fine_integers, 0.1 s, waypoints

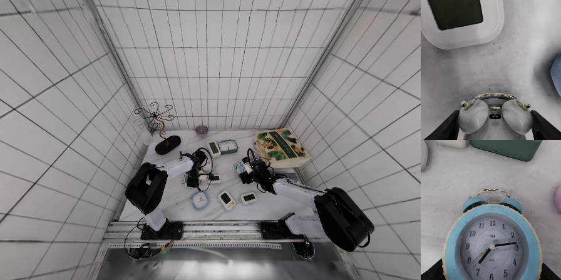R 306 -167 51, 59 27 -76, 46 -89 5, 80. L 258 155 34, 0 0 -100, -100 8 0, 76. Camera -54 60 800, 65 0 -76, 0 -100 0
30585,-16654,5131,-27515,-7024,-10307,8031,25815,15461,3422,21300,-23084,-20,7576

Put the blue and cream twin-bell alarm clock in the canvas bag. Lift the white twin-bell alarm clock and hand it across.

34985,-16862,8731,-28619,-2303,-13022,3896,25602,15648,3226,21317,-23032,-104,3444
